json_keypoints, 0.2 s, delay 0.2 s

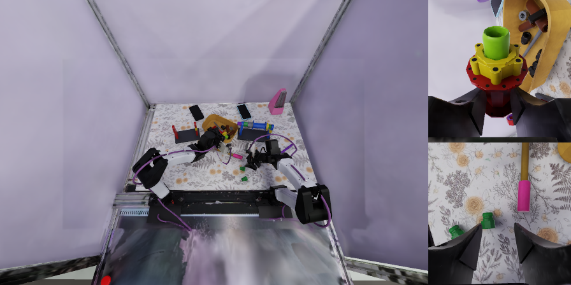R 205 -166 84, 24 77 -59, 95 -30 -1, 49. L 371 13 161, 75 -53 -40, -33 23 -91, 34. Camera -174 11 958, 51 2 -86, 1 -100 -2
{"right": {"points": [176.7, -258.3, 155.6, 172.0, -155.7, 84.5, 238.0, -176.5, 83.9]}, "left": {"points": [281.1, 76.8, 209.9, 361.6, 19.4, 136.7, 379.6, 7.2, 185.9]}}

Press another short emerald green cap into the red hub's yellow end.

{"right": {"points": [156.8, -262.0, 135.1, 147.4, -162.9, 59.6, 214.0, -181.8, 58.3]}, "left": {"points": [281.1, 76.9, 209.8, 367.3, 15.7, 152.1, 374.0, 11.1, 170.4]}}
